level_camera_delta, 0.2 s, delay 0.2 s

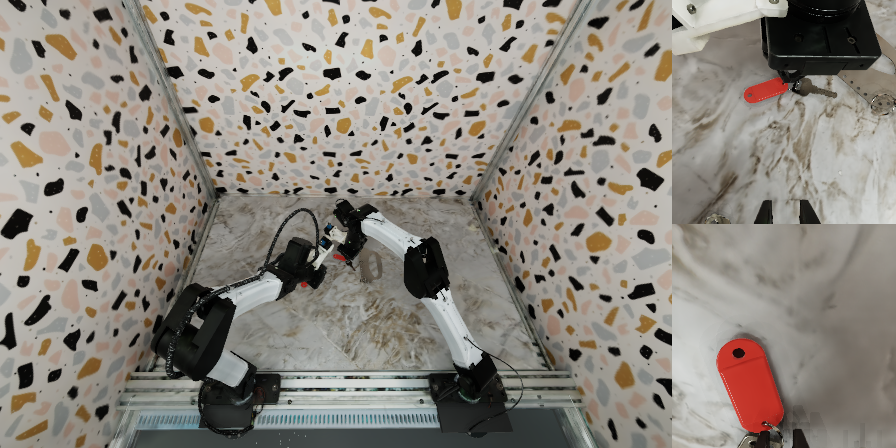R 66 853 567, -12 99 7, 58 1 81, 12. L -24 781 472, 48 69 55, 75 0 -66, 15. Camera 874, 2 76 64, 100 -3 0

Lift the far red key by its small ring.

R501504498499500499499 L500500500500500500499
